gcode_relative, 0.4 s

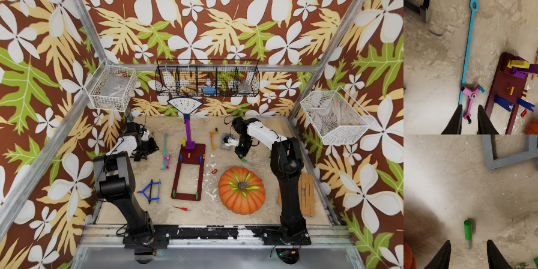R 400 -168 56, -4 -9 -100, 86 -50 1, 43. L 406 320 96, 40 -36 -84, 22 -85 47, 18. Camera -118 66 881, 63 0 -78, 0 -100 0

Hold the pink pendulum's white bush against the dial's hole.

T1 G91 G1 X0.5 Y0.6 Z0.7 A0.0 B0.0 C0.0 S43.9
T2 G91 G1 X-1.2 Y0.1 Z-12.1 A-1.8 B11.9 C10.5 S18.3
